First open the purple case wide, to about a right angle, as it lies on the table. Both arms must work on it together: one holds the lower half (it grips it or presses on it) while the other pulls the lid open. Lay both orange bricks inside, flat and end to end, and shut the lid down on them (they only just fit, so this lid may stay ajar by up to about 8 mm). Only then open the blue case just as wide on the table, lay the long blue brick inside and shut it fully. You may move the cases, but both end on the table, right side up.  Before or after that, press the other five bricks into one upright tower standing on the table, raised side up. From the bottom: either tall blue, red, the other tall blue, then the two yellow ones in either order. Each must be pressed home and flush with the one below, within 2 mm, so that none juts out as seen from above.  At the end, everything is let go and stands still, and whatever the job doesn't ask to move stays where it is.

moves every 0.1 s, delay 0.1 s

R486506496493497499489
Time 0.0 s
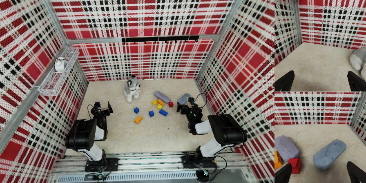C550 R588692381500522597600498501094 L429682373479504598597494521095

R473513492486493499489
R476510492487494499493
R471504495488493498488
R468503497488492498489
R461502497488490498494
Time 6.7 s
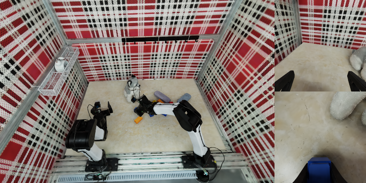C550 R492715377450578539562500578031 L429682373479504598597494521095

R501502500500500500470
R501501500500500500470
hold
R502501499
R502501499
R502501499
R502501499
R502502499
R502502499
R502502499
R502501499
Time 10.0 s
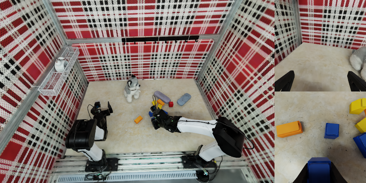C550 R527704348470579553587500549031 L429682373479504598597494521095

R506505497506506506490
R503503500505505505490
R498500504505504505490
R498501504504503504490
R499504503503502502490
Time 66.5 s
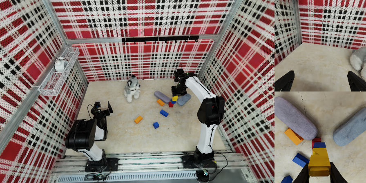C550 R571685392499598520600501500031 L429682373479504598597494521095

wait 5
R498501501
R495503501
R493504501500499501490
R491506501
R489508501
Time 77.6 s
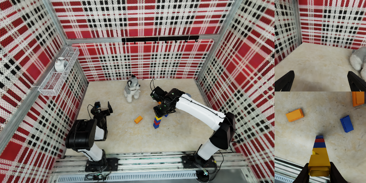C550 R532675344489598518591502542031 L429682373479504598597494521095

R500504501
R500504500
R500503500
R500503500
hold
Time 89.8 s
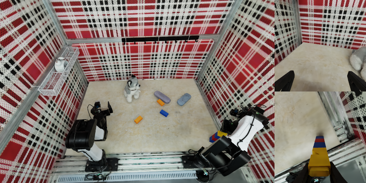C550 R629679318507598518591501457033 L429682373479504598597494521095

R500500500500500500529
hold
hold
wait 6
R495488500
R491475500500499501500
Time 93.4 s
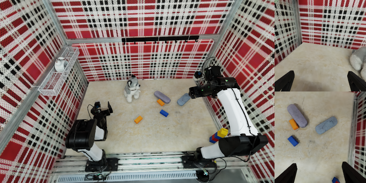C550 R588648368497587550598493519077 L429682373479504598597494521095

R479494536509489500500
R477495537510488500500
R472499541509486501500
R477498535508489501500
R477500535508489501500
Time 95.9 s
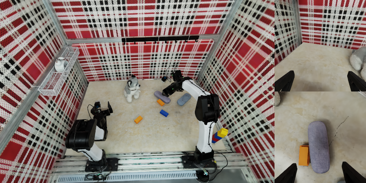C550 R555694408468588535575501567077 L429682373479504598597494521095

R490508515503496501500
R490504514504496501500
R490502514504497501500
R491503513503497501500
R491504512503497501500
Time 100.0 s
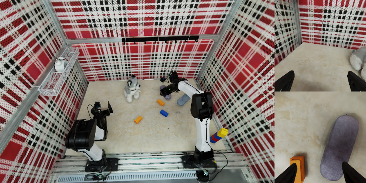C550 R555702414473589538583502555077 L429682373479504598597494521095

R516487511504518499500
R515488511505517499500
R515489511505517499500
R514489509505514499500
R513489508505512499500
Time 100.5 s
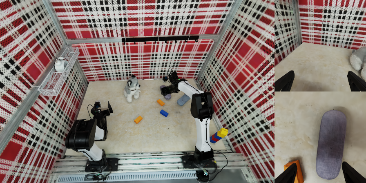C550 R558703416481589541592502539077 L429682373479504598597494521095

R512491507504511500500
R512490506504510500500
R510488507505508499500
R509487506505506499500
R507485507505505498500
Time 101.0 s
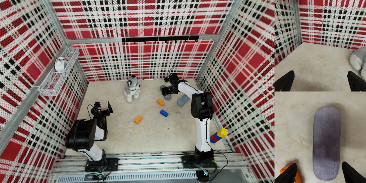C550 R560705416484589542595503531077 L429682373479504598597494521095

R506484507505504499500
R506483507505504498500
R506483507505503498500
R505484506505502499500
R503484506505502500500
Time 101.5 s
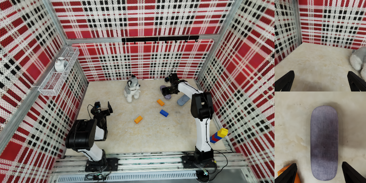C550 R561705417486589543596502528077 L429682373479504598597494521095

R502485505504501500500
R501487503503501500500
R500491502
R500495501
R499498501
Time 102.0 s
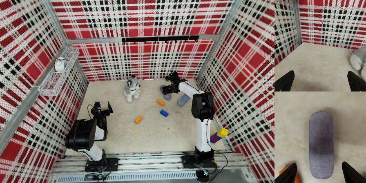C550 R562702418487588546596500527077 L429682373479504598597494521095

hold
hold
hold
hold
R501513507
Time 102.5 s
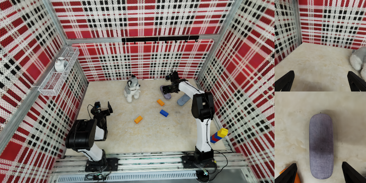C550 R562701418487587547596500527077 L429682373479504598597494521095

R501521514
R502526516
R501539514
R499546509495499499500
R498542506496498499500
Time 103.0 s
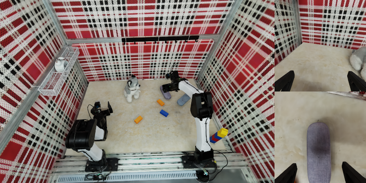C550 R562702423487586550597500526077 L429682373479504598597494521095

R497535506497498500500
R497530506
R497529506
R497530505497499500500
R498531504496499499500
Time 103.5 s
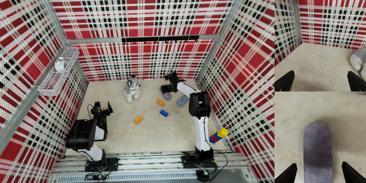C550 R561707426487586550597500526077 L429682373479504598597494521095

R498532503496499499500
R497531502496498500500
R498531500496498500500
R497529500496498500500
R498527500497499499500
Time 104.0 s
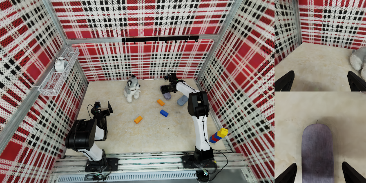C550 R561709427487586549597500526077 L429682373479504598597494521095

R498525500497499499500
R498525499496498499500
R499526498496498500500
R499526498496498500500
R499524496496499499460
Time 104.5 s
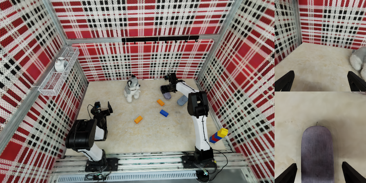C550 R561711428487586550597500526077 L429682373479504598597494521095

R499517496497499499460
R500508497498499500460
R501508497498500500460
R500508497498500500460
R500508497
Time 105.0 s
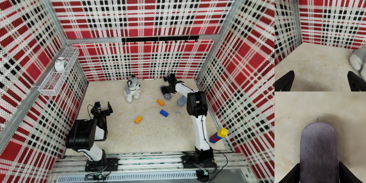C550 R561714428486587548596500527060 L429682373479504598597494521095

R500508497
R501508497
R500507497
R500507497
R500507497
R501507498
R501507498
R501493494497500499490
R501480491496500499490
R503466487498503499490
R504453483500507500490
R504449485502507500490
R507443474503511500490
R506438469506514501490
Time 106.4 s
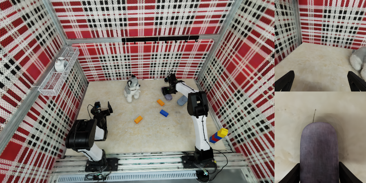C550 R563713423489590543597501523060 L429682373479504598597494521095

R504437472508513501490
R502438474511514502490
R502443473512516502490
R503452471510516502490
R503455471510516502490 L508503496496500499500
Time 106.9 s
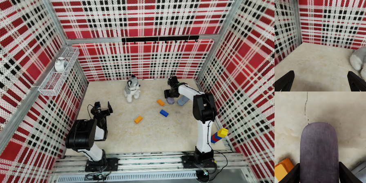C550 R565707407497591541600499509060 L429682373479504598597494521095

R503456472512517502490 L516506491493499498500
R504458471512517502490 L521508488491499497500
R504461470513517501490 L527510485489499496500
R504464472513517502490 L529516484487499497500
R505467472513517502490 L532518483486500497500
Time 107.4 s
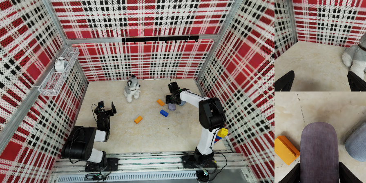C550 R567706389506591540600497491060 L440681370484510598598492517095

R504472474513516502490 L532518484487500498494
R504475476513515502490 L532516485488500498494
R503478477513514502490 L534511487490500499500
R502475489513511502490 L520505493493498499500
R502478494513510502490 L520501494495498499500
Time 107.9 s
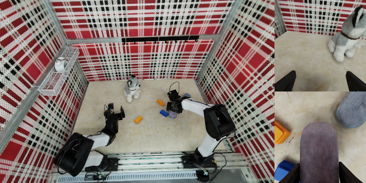C550 R568708375512591540598497479060 L456685365492522597599491510089

R500482497513509502490 L524500492496499498500
R500488492512508502490 L535498490496502498500
R500484496511507502490 L525497493497500498500
R500483502512506502490 L523499494497499499500
R499483507512505502490 L526502493495500500500
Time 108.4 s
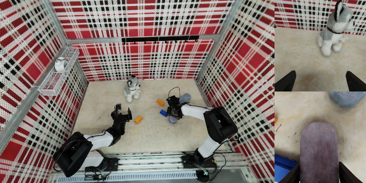C550 R569714368514591540596497473060 L469685362497526596599490506089

R499488505511504501490 L536505491494502501500
R500489505509503501490 L526505493495501501500
R500492503507503501490 L525508493495500502500
R501495501505503501490 L527509492495500502500
R502499500504502501490 L536508491495501502500
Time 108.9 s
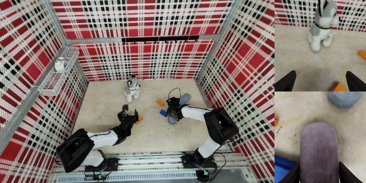C550 R569714368515588544596498471060 L482686359503531595599489500089

R502499500503502501490 L527505493496501501500
R501499500503502501490 L524506493496500502500
R501499500502502501490 L526508492496500503500
R501499500502502501490 L536509490496502503500
R501499500502502501490 L527507492497501503500
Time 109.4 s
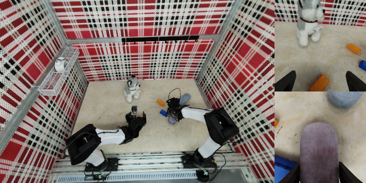C550 R569714368515588545596499471060 L497688356509535593599490494089

R500499500502502501518 L525508493497500503500
R501499500502502501518 L526509493497500503500
R501499500502502501516 L536511490497502504500
R501493501503502501500 L526509492498501504500
R499490501503501501500 L525510492498501504500
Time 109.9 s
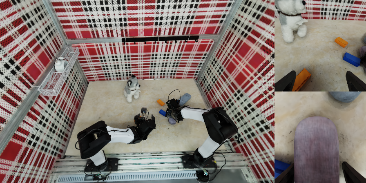C550 R569717367516589544595497470077 L512690352515539591599491487089

R499493498500500501500 L526512493498501504500
R500496494498500501500 L535514491498502505500
R500496494 L526511492499501504500
R500495494493499502500 L524512493500501504500
R501494495488499504500 L525513493500501504500
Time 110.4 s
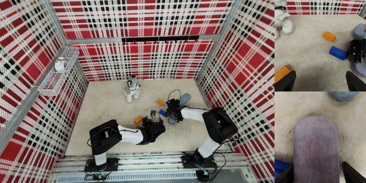C550 R569717366516589543595498469077 L525694349520542589598492482089

R500492497485499505500 L534517491500502505500
R499493499488499504500 L526513492500501504500
R499498494485498504500 L524515493500501504500
R499500490482497504500 L524518494501501505500
R500498492480498505500 L532523492501502505500
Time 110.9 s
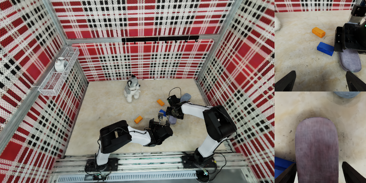C550 R569715366511594531595499468077 L538699347523543587597494477089

R500496493484498504500 L523519492501502505500
R499496491484498505500 L521518493501501505500
R499497489483497505500 L520516495502501504500
R499496491483497505500 L524518496502501503500
R500496492485497504500 L520519494502501504500
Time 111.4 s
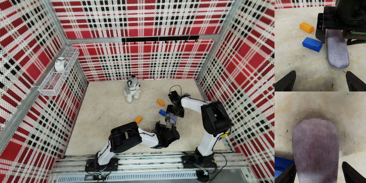C550 R569715367506599515595499468077 L549705344527543586596496473089

R499496490488497503500 L513515496502501504500
R500494494490498503500 L511510498502500503500
R500493499492498503500 L509507498502500502500
R501492504494499503500 L509507498502500502500
R500492504494499502500 L508508497502500503500
